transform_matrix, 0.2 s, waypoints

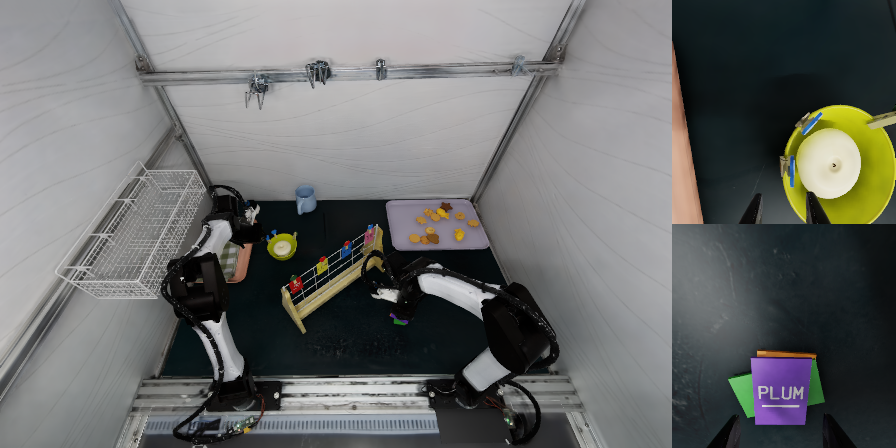R 224 -162 42, 0 0 -100, 90 -44 0, 45. L 483 320 109, 46 -29 -84, -18 -96 24, 23. Camera -121 33 895, 64 1 -77, -1 -100 -2
right matrix: 0.441 0.898 0.004 0.224 0.898 -0.440 -0.002 -0.162 0.000 0.005 -1.000 0.042; gripper: 0.045
left matrix: 0.868 -0.177 0.465 0.483 -0.037 -0.955 -0.293 0.320 0.496 0.237 -0.835 0.109; gripper: 0.023

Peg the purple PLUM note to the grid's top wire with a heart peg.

right matrix: 0.437 0.899 -0.009 0.221 0.899 -0.437 -0.008 -0.164 -0.011 -0.004 -1.000 0.042
left matrix: 0.867 -0.182 0.463 0.484 -0.043 -0.955 -0.295 0.319 0.496 0.235 -0.836 0.109; gripper: 0.024
